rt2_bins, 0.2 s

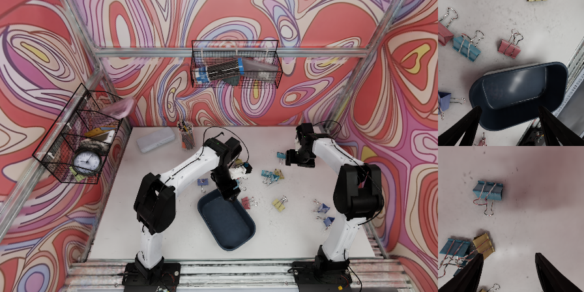R 423 -294 85, 26 -5 -96, -14 -99 1, 71. L 257 27 134, -15 -22 -96, -88 -41 23, 78. Camera -124 63 884, 64 0 -77, -1 -100 0

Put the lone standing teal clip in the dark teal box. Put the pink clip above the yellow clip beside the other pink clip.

0 148 136 126 129 123 119 60 130 106 121 138 127 126 44
